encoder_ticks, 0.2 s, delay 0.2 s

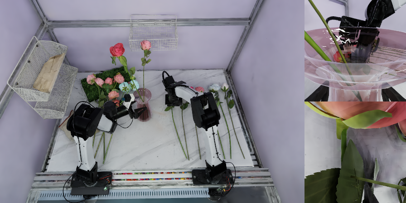R joints 22 128 96 -46 7 25, 444 -141 14, 23 -4 -97, -7 -100 3, 26. L joints -18 115 37 78 47 0, 371 51 142, 42 -91 0, -91 -42 1, 74. Camera -194 -6 994, 56 0 -83, -2 -100 -1
2304,3509,3143,1527,2132,2334,26,1845,3353,2474,2934,2584,2045,74

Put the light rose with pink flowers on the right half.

2308,3430,3120,1545,2119,2325,26,1845,3353,2474,2934,2584,2045,66
